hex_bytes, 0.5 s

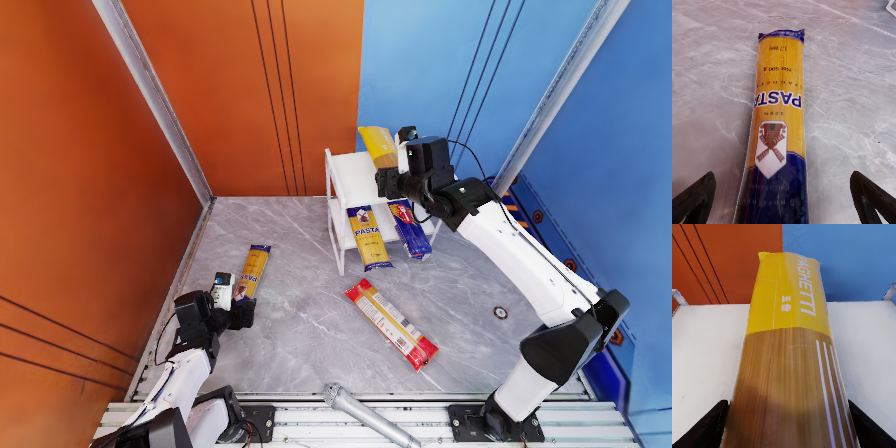R 141 433 526, -19 46 87, 98 1 21, 78. L -286 727 333, 9 62 78, 99 -1 -11, 96. Camera 792, 0 76 65, 100 1 0

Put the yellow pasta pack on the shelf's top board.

80B8017F67FD7F97F69E180080080080080080001F
